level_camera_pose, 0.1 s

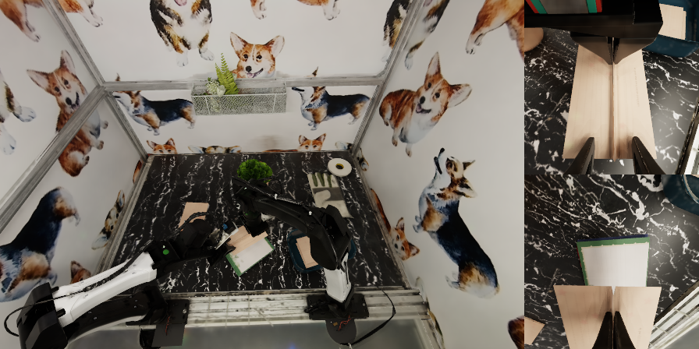R -33 758 360, 3 100 1, 54 -1 -84, 2. L -120 754 305, 61 69 39, 54 0 -84, 35. Camera 884, -1 77 64, 100 1 0
R492690340503600501554499416002 L470689326561569539554500416035

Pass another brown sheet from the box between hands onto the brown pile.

R492690340503600501554499416000 L470688326561569539553500415036
